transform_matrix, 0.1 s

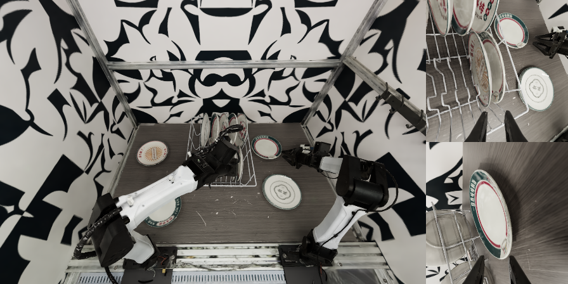R 458 -341 56, 64 54 -54, -43 -34 -84, 25. L 299 -21 212, 51 -47 -72, -30 -88 37, 18. Camera -53 68 803, 63 -1 -78, -1 -100 1
right matrix: 0.639 -0.426 0.640 0.458 -0.769 -0.339 0.542 -0.341 -0.014 -0.838 -0.545 0.056; gripper: 0.025
left matrix: 0.807 -0.299 0.509 0.299 -0.027 -0.880 -0.474 -0.021 0.590 0.369 -0.718 0.212; gripper: 0.018

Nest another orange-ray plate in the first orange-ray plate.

right matrix: 0.639 -0.424 0.642 0.458 -0.769 -0.339 0.541 -0.341 -0.012 -0.839 -0.543 0.057; gripper: 0.027
left matrix: 0.823 -0.289 0.488 0.306 -0.044 -0.890 -0.454 -0.026 0.566 0.352 -0.746 0.189
